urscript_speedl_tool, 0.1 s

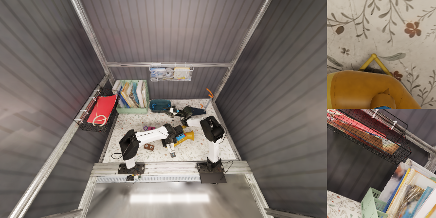R -2 633 505, -98 -19 9, 18 -51 84, 22. L 33 792 275, 0 100 0, -96 0 -26, 15. Camera 897, -1 77 63, 100 1 0

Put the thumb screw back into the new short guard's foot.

speedl(in_tool([0.000, 0.000, 0.000, 0.00, 0.00, 0.00]), a=5) # right
rq_move(193) # right
speedl(in_tool([0.004, 0.001, -0.001, 0.00, 0.00, -0.07]), a=5) # left
rq_move(255) # left
